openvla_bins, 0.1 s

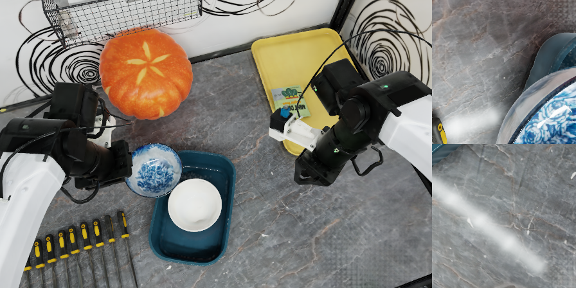R 166 59 623, -30 51 81, 60 -56 57, 16. L -180 57 646, 23 26 94, 95 -26 -16, 3. Camera 754, 0 -43 -90

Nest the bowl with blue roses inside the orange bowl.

128 128 128 128 128 128 51 136 132 126 128 131 130 0
